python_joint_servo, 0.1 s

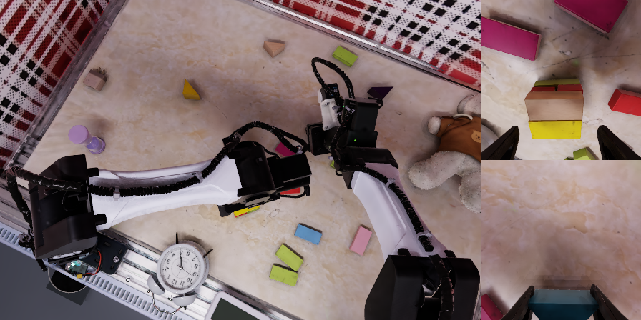R joints 22 123 83 -16 -8 -11, 476 -86 39, 45 33 -83, 58 -81 -1, 56. L joints -51 116 91 -65 -2 -93, 245 12 74, -1 2 -100, 68 -73 -2, 78. Camera 162 -9 766, 21 9 -97, 42 -91 1
right.servo_j([0.386, 2.153, 1.443, -0.277, -0.139, -0.199])
right.gripper.move(0.056)
left.servo_j([-0.887, 2.031, 1.590, -1.133, -0.027, -1.630])
left.gripper.move(0.078)

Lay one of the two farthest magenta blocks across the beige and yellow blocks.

right.gripper.move(0.053)
left.servo_j([-0.798, 2.035, 1.655, -1.173, -0.022, -1.388])
left.gripper.move(0.079)
